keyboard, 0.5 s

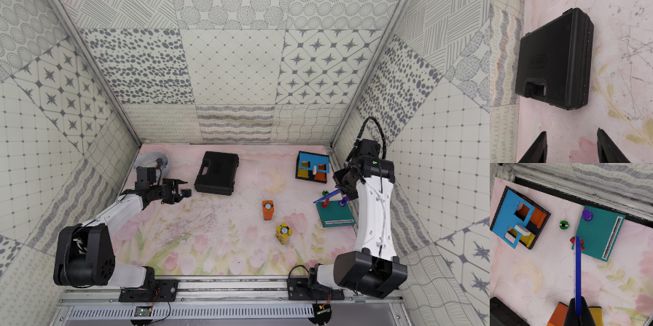R 359 622 386, 18 93 33, 35 25 -90, 3. L -261 759 467, 54 65 53, -1 64 -77, 49. Camera 878, 0 78 63, 100 -1 0

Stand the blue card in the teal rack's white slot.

R> d29 f49 s20 k7 e10 l9 x3 L> a66 f15 s6 k12 q9 j7 z5
